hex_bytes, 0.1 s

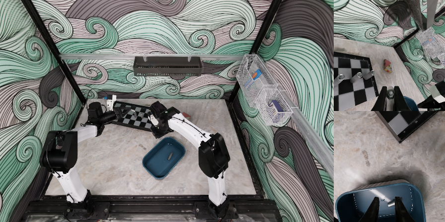R -44 756 479, -24 94 22, 80 7 59, 25. L -221 703 612, 80 14 58, 48 -73 -48, 11. Camera 909, 0 76 65, 100 -1 0

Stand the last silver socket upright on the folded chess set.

79380A82A7A67E38DDB7183A7637E78C77E387BFFF
